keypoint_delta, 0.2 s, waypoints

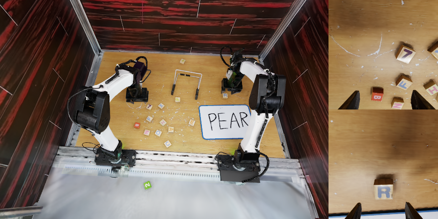R 369 840 555, -1 100 1, 100 1 -10, 56. L -137 790 462, 3 100 2, 100 -3 -1, 62. Camera 889, 0 89 46, 100 0 0

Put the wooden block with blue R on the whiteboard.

R500502501508501499499499500 L498500498500503497491499496
